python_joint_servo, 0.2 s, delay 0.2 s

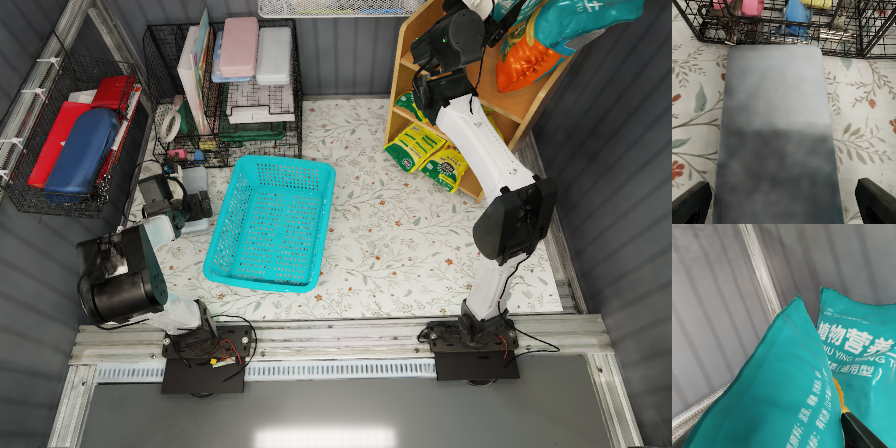R joints 21 105 109 38 68 -19, 469 -295 534, 61 -76 23, -68 -65 -34, 72. L joints 17 85 33 6 6 7, 354 389 51, 69 9 -72, 14 -99 1, 89. Camera -186 -5 936, 46 1 -89, -2 -100 -2
right.servo_j([0.362, 1.837, 1.898, 0.667, 1.184, -0.327])
right.gripper.move(0.072)
left.servo_j([0.292, 1.476, 0.575, 0.099, 0.097, 0.116])
left.gripper.move(0.089)

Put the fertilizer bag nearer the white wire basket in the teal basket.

right.servo_j([0.360, 1.837, 1.897, 0.681, 1.181, -0.319])
right.gripper.move(0.050)
left.gripper.move(0.090)
